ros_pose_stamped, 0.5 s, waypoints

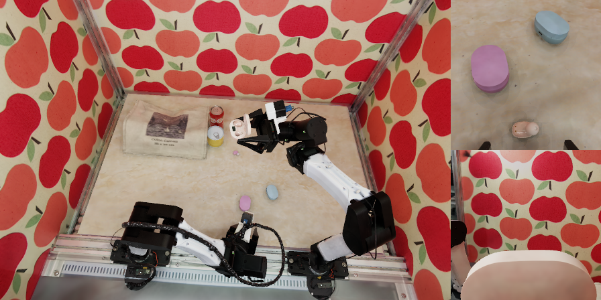R 244 -4 407, -19 97 17, 98 19 6, 59. L 90 -57 48, 78 -31 -55, -31 -95 9, 50. Camera -182 24 974, 54 1 -84, 6 -100 2
right_pose: {position: {x: 0.2440, y: -0.0036, z: 0.4075}, orientation: {x: -0.392, y: -0.510, z: -0.503, w: 0.577}}
right_gripper: {position: 0.0588}
left_pose: {position: {x: 0.0897, y: -0.0574, z: 0.0482}, orientation: {x: 0.872, y: -0.115, z: 0.461, w: 0.114}}
left_gripper: {position: 0.0504}

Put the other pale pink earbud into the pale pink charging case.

right_pose: {position: {x: 0.2493, y: -0.0022, z: 0.4025}, orientation: {x: -0.410, y: -0.499, z: -0.493, w: 0.583}}
right_gripper: {position: 0.0444}
left_pose: {position: {x: 0.0891, y: -0.0503, z: 0.0390}, orientation: {x: 0.874, y: -0.132, z: 0.459, w: 0.094}}
left_gripper: {position: 0.0500}
